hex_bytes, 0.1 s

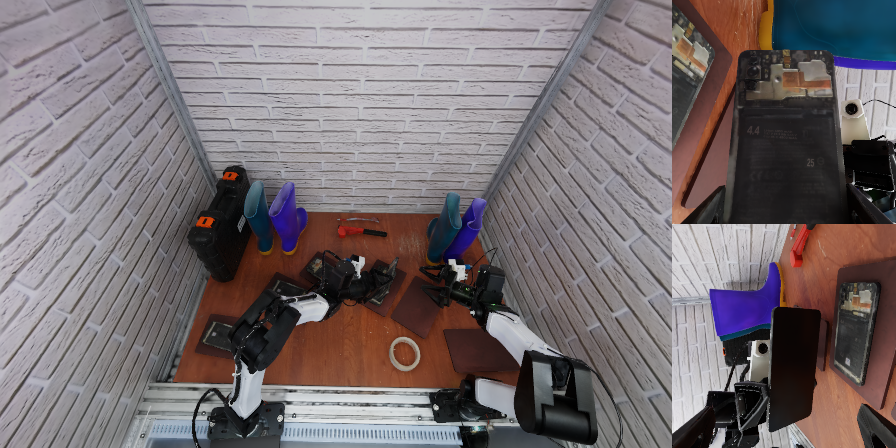R 286 768 417, -77 30 56, 24 95 -18, 93. L 162 806 420, 90 31 30, 31 -95 5, 73. Camera 936, 1 77 64, 100 -1 0

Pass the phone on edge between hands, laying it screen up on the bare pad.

7B17B88518757BB81400F82583E7B077B7E37855CC
